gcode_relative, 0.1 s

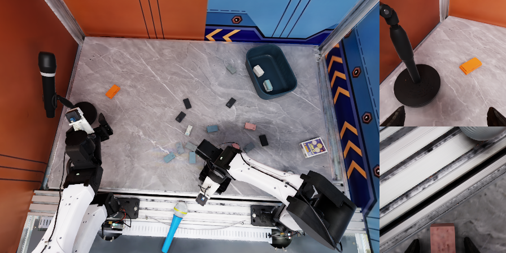R 97 -50 14, -35 22 -91, 53 85 0, 48. L 294 389 132, 84 38 -39, 41 -91 0, 85. Camera 67 18 818, 31 2 -95, 5 -100 0

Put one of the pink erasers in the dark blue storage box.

T1 G91 G1 X-0.2 Y0.0 Z-1.4 A-0.1 B0.1 C0.0 S45.0
